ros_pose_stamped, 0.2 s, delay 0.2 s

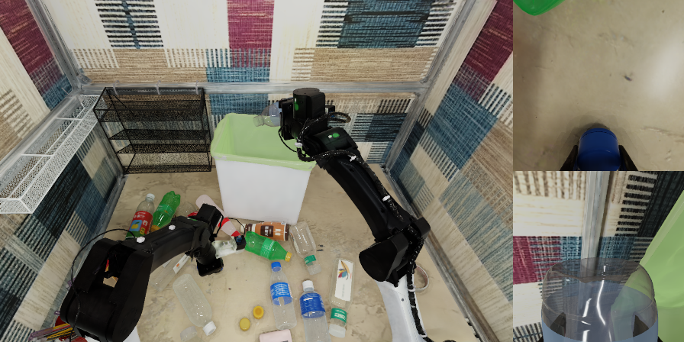R 585 -62 395, 96 14 -24, -22 -13 -97, 54. L 304 157 23, 7 -19 -98, -96 -30 -1, 30. Camera -64 62 804, 70 -5 -71, -5 -100 1
right_pose: {position: {x: 0.5850, y: -0.0620, z: 0.3948}, orientation: {x: -0.618, y: 0.486, z: -0.425, w: 0.448}}
right_gripper: {position: 0.0538}
left_pose: {position: {x: 0.3042, y: 0.1575, z: 0.0226}, orientation: {x: 0.800, y: -0.591, z: 0.086, w: 0.055}}
left_gripper: {position: 0.0297}

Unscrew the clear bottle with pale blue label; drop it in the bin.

right_pose: {position: {x: 0.5834, y: -0.0613, z: 0.3919}, orientation: {x: -0.623, y: 0.486, z: -0.419, w: 0.447}}
right_gripper: {position: 0.0140}
left_gripper: {position: 0.0000}
